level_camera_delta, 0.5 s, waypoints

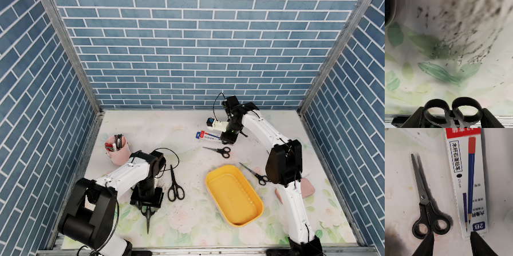R 173 812 611, -15 97 18, 38 -11 92, 38. L -156 833 291, -5 96 -26, 99 2 -10, 59. Camera 887, 1 77 64, 100 -2 0

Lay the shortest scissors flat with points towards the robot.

R492509479485490499499 L495516504508517495495
